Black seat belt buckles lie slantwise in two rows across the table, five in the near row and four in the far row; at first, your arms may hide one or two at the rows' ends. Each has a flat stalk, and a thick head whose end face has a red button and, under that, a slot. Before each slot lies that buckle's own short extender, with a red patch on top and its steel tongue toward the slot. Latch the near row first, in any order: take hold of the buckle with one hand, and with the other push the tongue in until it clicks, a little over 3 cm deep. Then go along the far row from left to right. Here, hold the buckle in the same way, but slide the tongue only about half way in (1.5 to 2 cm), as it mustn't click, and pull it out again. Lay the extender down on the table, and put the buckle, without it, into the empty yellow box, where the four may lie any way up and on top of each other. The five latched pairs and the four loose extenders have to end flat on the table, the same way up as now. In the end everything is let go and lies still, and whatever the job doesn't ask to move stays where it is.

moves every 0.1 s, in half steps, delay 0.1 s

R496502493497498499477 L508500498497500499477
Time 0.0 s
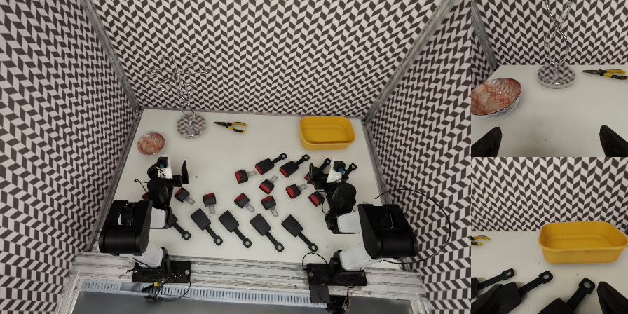C559 R582712373490513599599503510095 L436714378503516599600500497095

R492504486494494497477 L516502496492498498477
R481506465487488493487 L537504488482496496488
R469508449482480489500 L552506482472492495500
R458518432474474487500 L563510478461488492500
R451536424464468485500 L563522477452482492500
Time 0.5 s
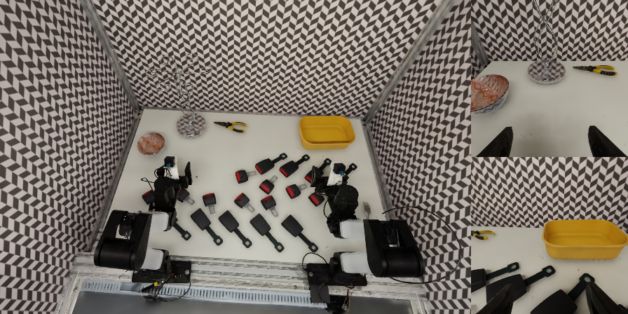C559 R580710367485517597599500515073 L446712376507523597600497494072

R459548438464474485500 L536534478454480496500
R453560432458470487500 L533546473450478496500
R449572425453470485500 L534548467446478498500
R456556433461474487500 L533530473458480498500
R456550429462472485500 L541522470460482497500
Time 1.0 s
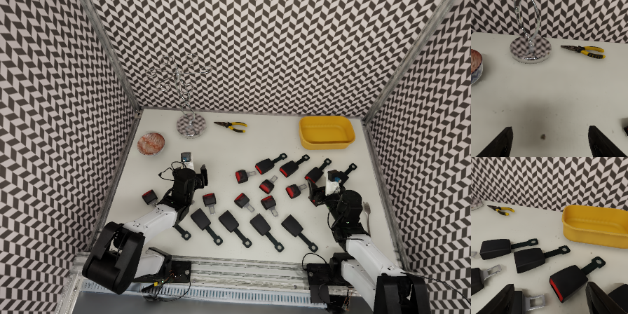C559 R572712355472533590595495531073 L461714372505547588600492498072

R456550426459470484500 L541528466453478499500
R460534437467474486500 L530528472459480500500
R459522434470472487500 L539526467458482498500
R457526428464470485500 L539532460453480499500
R463522438470474487500 L532526466460482502500
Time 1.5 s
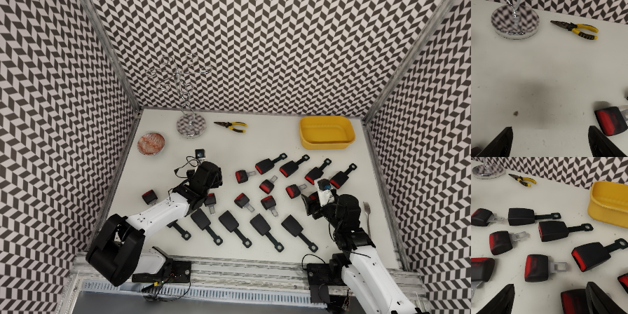C559 R566718343463553577588495546073 L473716368502566575599488507072

R462520432470474487500 L542522465459484500500
R460518424470472487500 L542524460454482500500
R469512437475478489500 L534520467462484501500
R474512437474480487500 L546522459458486498500
R475514434472480483500 L546524451452486499500
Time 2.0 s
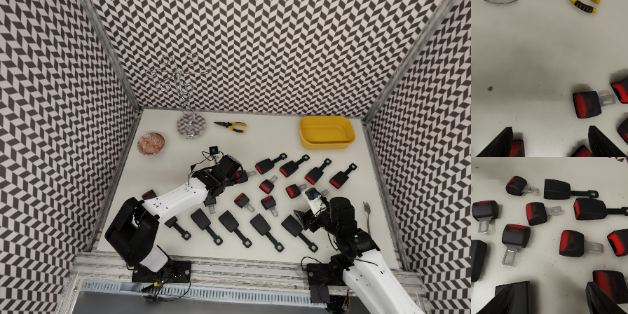C559 R558721331455567559579498562073 L485717365501580560598487516072

R476506445479482487500 L539520460459488500500
R485512456482488489500 L546520456456488499500
R491524464483494491500 L547522449453488501500
R493520472487496493500 L540518457458490503500
R497522483491498496500 L544520452455490502500
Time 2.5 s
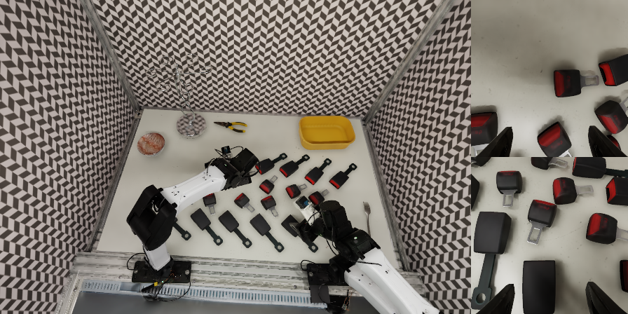C559 R553724322453576545570500572073 L500719361504591541596485523072

R501528490494502497500 L546520447451488502500
R501526493 L537516456458490503500
R500518496 L545518450455490502500
R499504503 L544518443449490503500
R497500504 L537516452456490504500
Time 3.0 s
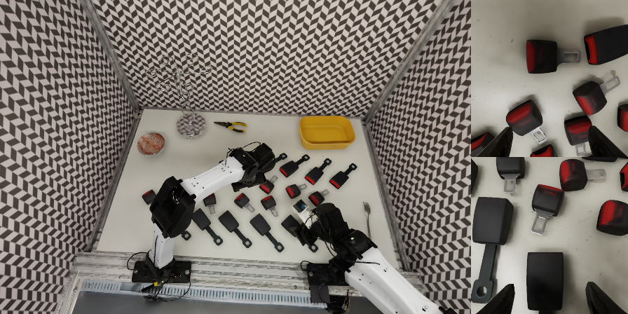C559 R554728320455578543570501572073 L513720358508598520594486530072

L541518445454490503500
L541518438448490506500
L535512448456492506500
L533516447456492506500
L519516444456492508500
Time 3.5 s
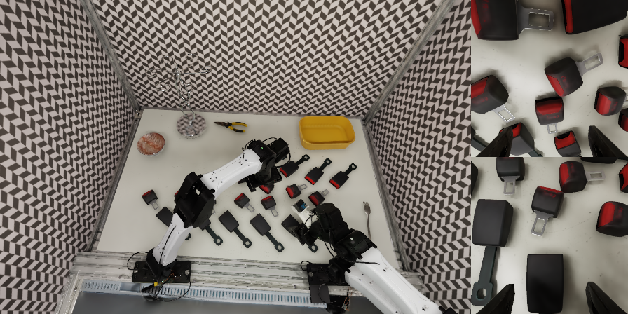C559 R553728320455578543570501571073 L526722354513599500592488536072

L520514450459492509500
L506514453466494510500
L495520455470496512500
L490522457473496513500
L493524467477496513500
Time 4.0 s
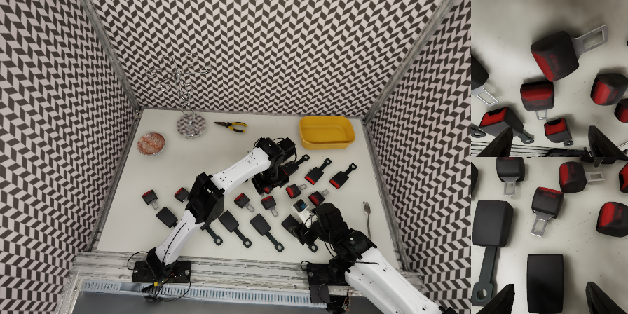C559 R553728320455578544570501571073 L532723350515598487591491540072

L495526471479498512500
L491524471482498512500
L487524473484498511500
L484524475486498512500
L483526477488498511500
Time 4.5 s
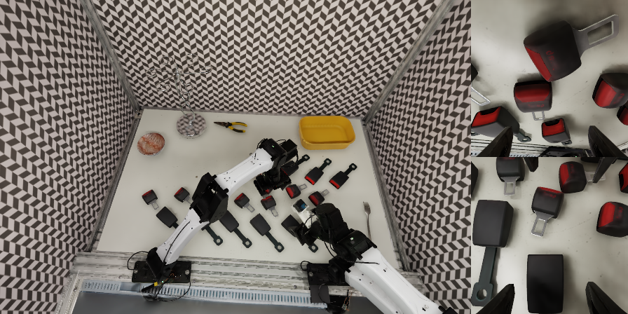C559 R553728320455578544570501571073 L534726349516597483591493541072

L483526477489498513500
L484522479490498510500
L486514483491498509500
L486514483491500509500
L486508483491500509500
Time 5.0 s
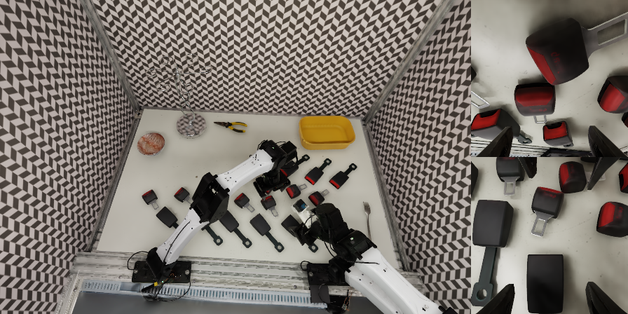C559 R553728320455578544570501571073 L534728349514597481591494541072

L486508483491500509500
L486508483491500509500
L488508486493500508500
L491506491495498507500
L495502496
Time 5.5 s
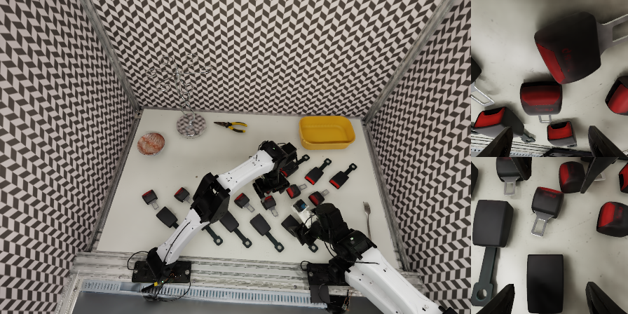C559 R553728320455578544570501571073 L532729347511597478591499541072

hold
hold
hold
hold
R499500498 L499498498
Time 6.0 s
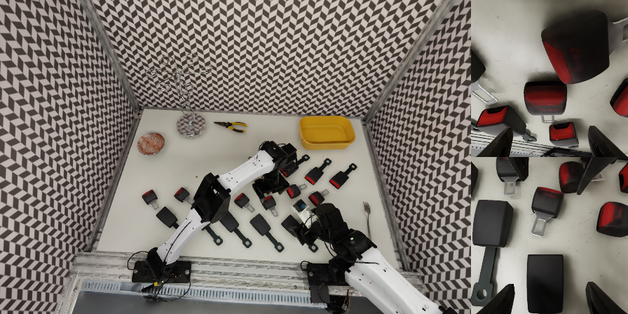C559 R553728320454578543570501571073 L532729346510597477591500542072

R495500496497502499500 L495498496501498497500
R494510494495504498500 L494510494499496498500
R494520494495506498500 L496514493501494497500
R497532499496508500500 L505508502506496490500
R499536503498506501500 L511504508509498488500
R499530507501506502500 L518500511510498485500
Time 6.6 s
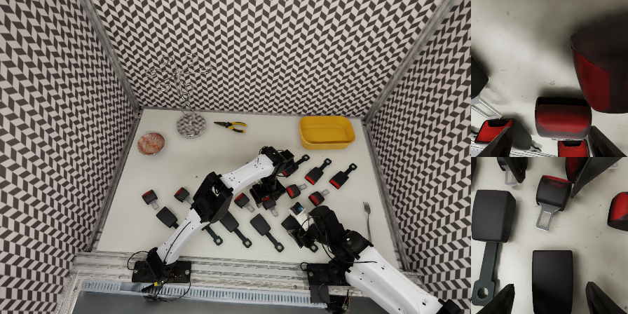C559 R553734318457581540571503571073 L529737343505596473590507544072

R496518509505504504500 L518496513508500486500
R495510512505504504500 L515494510509500488500
R494504510505502504500 L515488510508500489500
R494506510505502504500 L511492508506500490500
R496508509 L511492508506500490500
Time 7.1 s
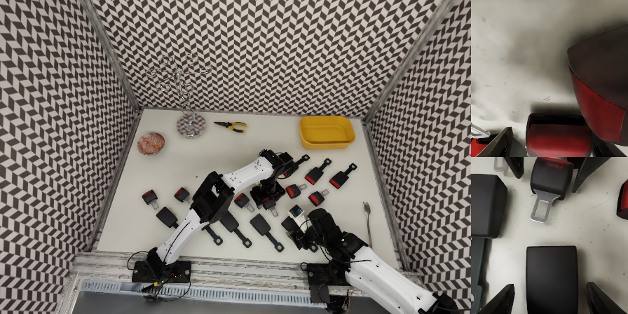C559 R552738318457580541571503570073 L530741344508597475590504544072

R497512506 L508498507507500492500
R497508506 L507496505505500493500
R496502509 L507492505505500493500
R496496509 L507492505505500493500
R496494509 L506492506505500493500
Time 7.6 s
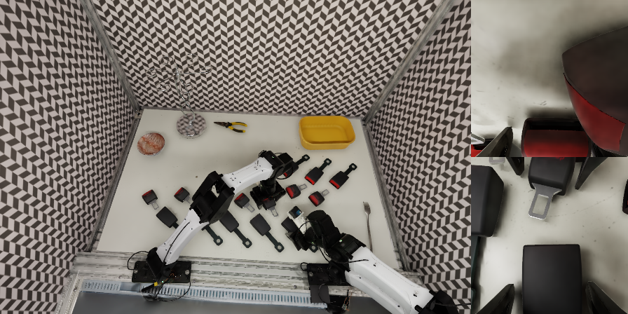C559 R552740318457580541571503570073 L530742344509597475590503544072

R497494506 L506492506505500493500
R498496505 L506492506504500495500
R498496505 L506492506504500495500
R499496503 L505490504
L501492502
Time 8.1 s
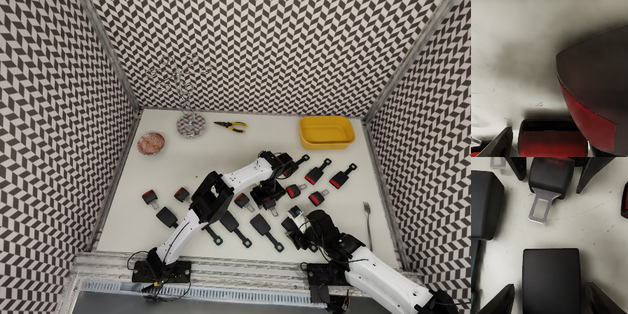C559 R552740319456579542571502570073 L531742345510597477590501544072

L501490502
L501490502
L500492500
L500492500
L500492500
hold
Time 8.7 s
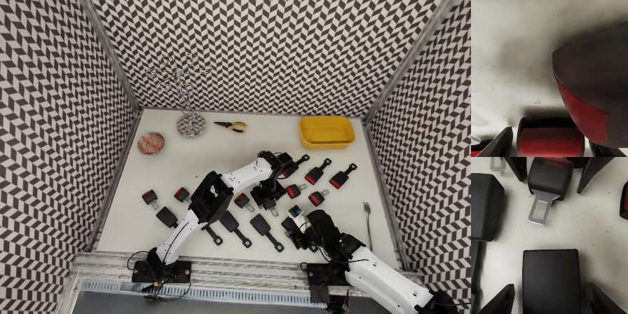C559 R552740319456579542572503570073 L531741345512597478590499544072

hold
hold
hold
R500500500500500500462 L499502498498500501462
R500500500500500500462 L499500498498500501462
R500500500499500498479 L499500498498500501480
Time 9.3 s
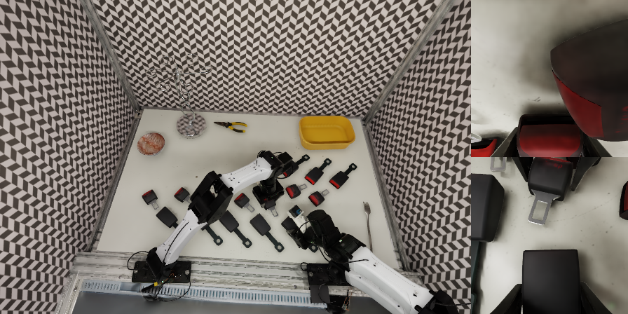C559 R552740319456579543572502570048 L531741345512597478590500544050

R500500500500500500486 L500500500500500500485
R500500500500500500486 L500502500500500500485
R500500500500500500486 L501502502500500500485
L500492500
L502484499500496500490
L503486494500488500490
L506490490500480500490
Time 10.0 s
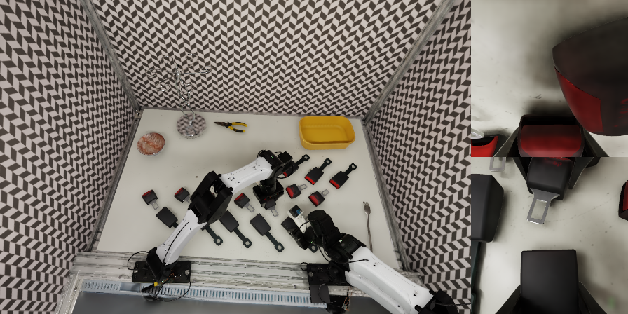C559 R552740319456579543572503570049 L531740345511597477589500546050

L507492484502472499490
L511492482503468496490
L514494488504468495490
L518498495503470494490
L519504496503470494490
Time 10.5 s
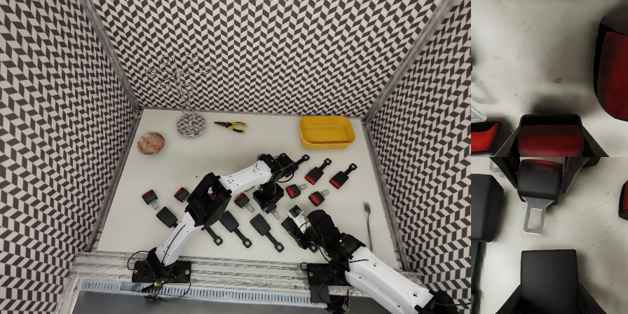C559 R552740319456579543572503570049 L532739341513597479580502560050

L513506499504478495490
L512504500504484495490
L514500504503490494490
L509498504503494494490
L506498503504496495490
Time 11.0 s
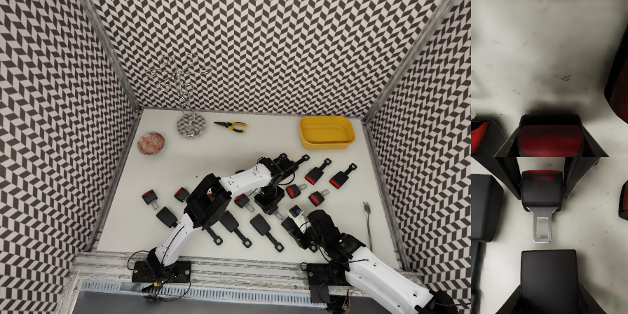C559 R552740319456579543572503570049 L533740340516597481574501567050

L504498503
L504496503
L504496503
L504496503
L504496503
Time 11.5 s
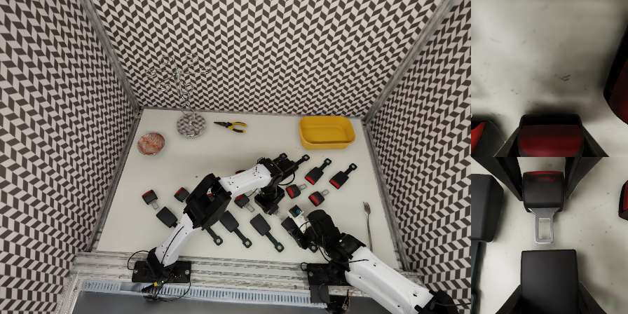C559 R552740319456579543572503570049 L533740340517597481573500568050

L504498503
hold
hold
hold
hold
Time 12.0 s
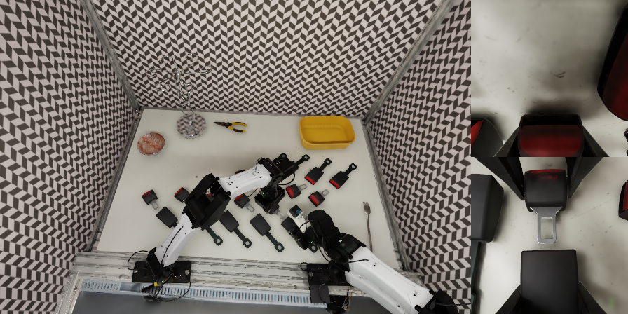C559 R552740319456579543572503570049 L534740340518597483573499568050

L499500498
L501500497504500503490
L504500495
L506500494
L510498492
L510498494
L512498493
L514498492499500498490
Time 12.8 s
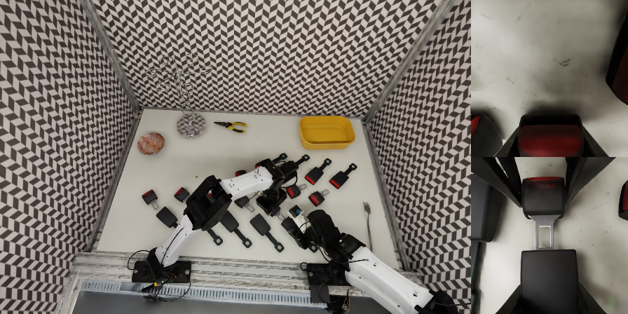C559 R552740319456579543572503570049 L535740338517597483574499567050

L517496490494500494490
L522496486491500491490
L526496481490502490490
R500498500 L529496475491502491490
R498498501 L526496476492502493490
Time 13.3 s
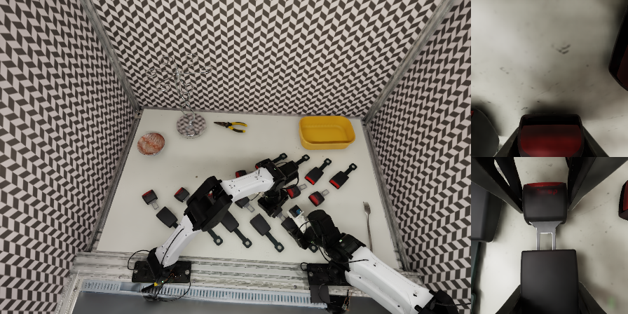C559 R552740319456579543572502570049 L537740337519597483573498568050

R499498503501500502490 L527496474492504493490
R497496504 L527496471492504493490
R496494505 L531496469492504493490
R496494505504498503490 L531496469492504493490
R494492506 L531496469492504493490
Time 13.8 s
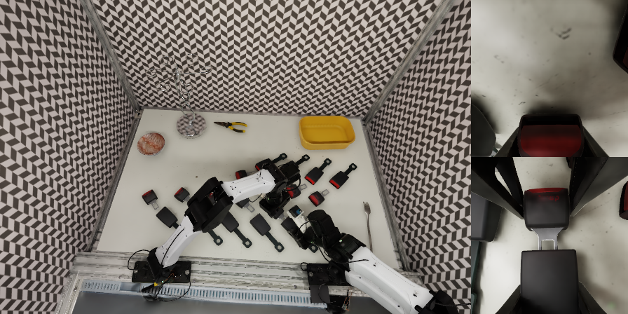C559 R552740319456579542572503570049 L538740336519597483573498569050

R495492507 L533496468492506493490
R495492507 L531496469491506491490
R495492507 L530496472491506491490
R495492507 L528496473489506492490
R495492507 L528496473489506492490
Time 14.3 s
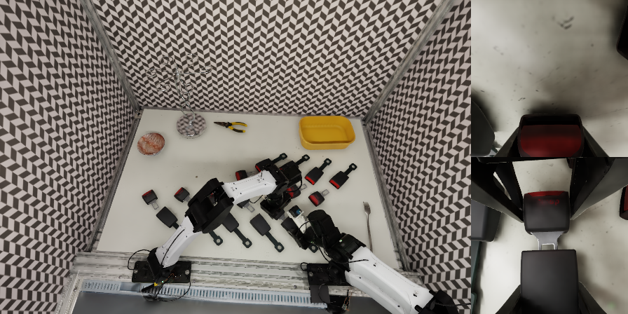C559 R552740319456579542571503570049 L539740335518597484573498569050

R495492507 L528496473491506491490
R495492507 L528496473488506491490
R497492506 L527496474490506490490
R497494504 L518500483492504493490
R497494504 L514500488492502493490
R497494506 L512498489493502495490
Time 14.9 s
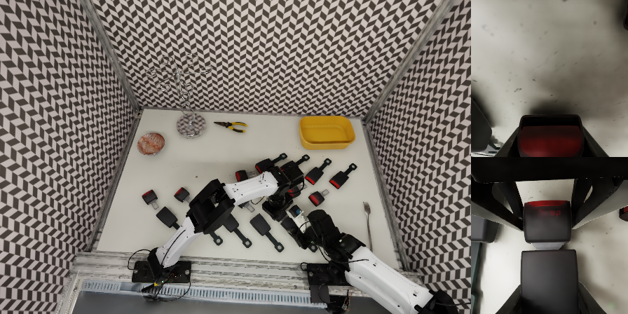C559 R552740319456579542571503570049 L541740333519597482574498568050

R497492506 L510498490494502494490
R497492506 L510498490494502494490
R496492505 L510498490494502494490
R496492505 L510498490494502494490
R496492505 L508498489495502496490
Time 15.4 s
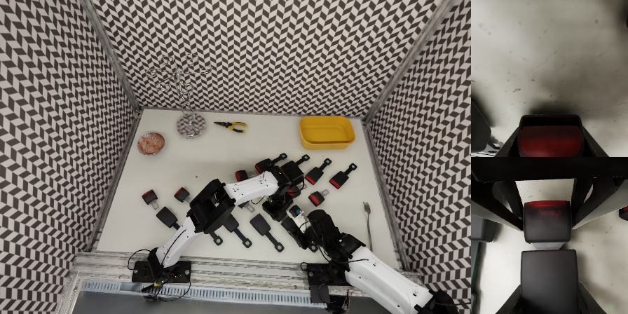C559 R552740319456579542571503570049 L541740333519596481573498568050

R496492505 L508498489495502496490
R496492505 L508498489496502497490
R496492505 L508498489496502497490
R496492505 L508498489496502497490
R496492505 L508498489495502496490
R496492505 L508498489495502496490
R496492505 L508498489
R497492504501500502516 L503488494499502498515
R500490500500500500516 L500478500500500500515
R500478500500500500513 L497468504503500501511
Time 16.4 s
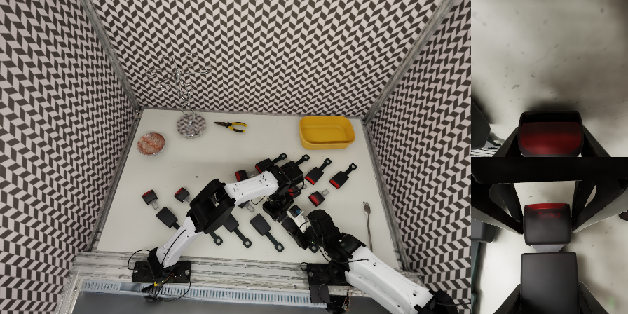C559 R552738320455578544572502570063 L544737329525594475575498567063

R503476494 L473474529513496511500
R503458489495498498500 L470454528517496514500
R504442486494498497500 L466434530518496515500
R494448485494498497508 L455432534520496519500
R486472478490498494508 L441444538522494522500
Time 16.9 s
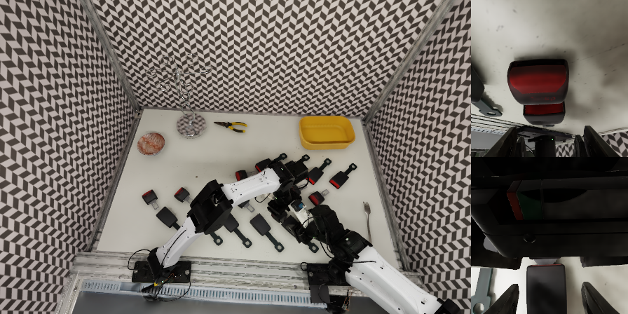C559 R550725323453574548572500569067 L548726329531591472575495566064

R465506474487500493505 L406478550523492529508
R443520477488504495500 L388494562525490529508
R450526484491508496500 L397500566528490526505
R449520494496512497500 L392502574530490525500
R447516500497516499500 L386504582532492524500
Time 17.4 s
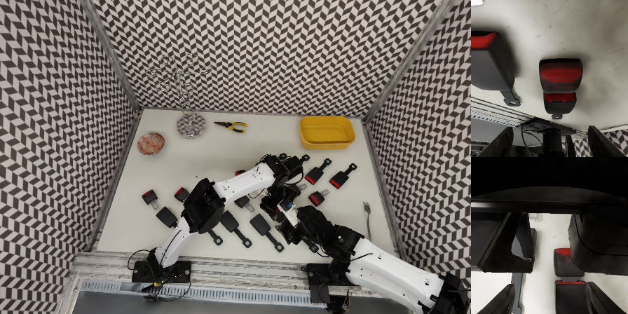C559 R538723321451574546570502571072 L539724329526592470575500566072

R436516499499516498500 L371506588532490525500
R459514500499514498500 L391504584534490524500
R470518500499514498500 L388506587534490524500
R480524497498512497500 L381508587535492526500
R471526498498510497500 L365516587534490532500
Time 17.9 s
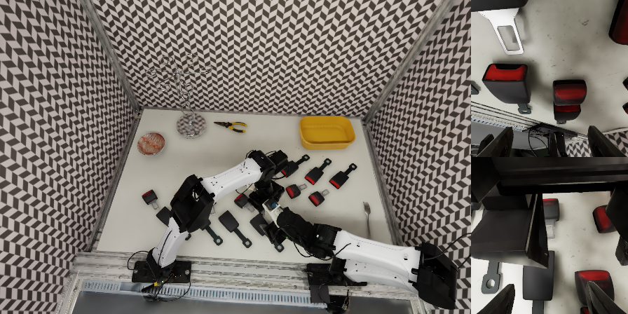C559 R526725321453574548573502569072 L528723334527593473574498567072

R481516499499508498500 L379518579530490534500
R492506502501508502500 L398520571529492532500
R498510501502508499500 L398526564528492535500
R499522498501506497500 L390530561527492536500
R502530495500504496500 L386528563527490536500
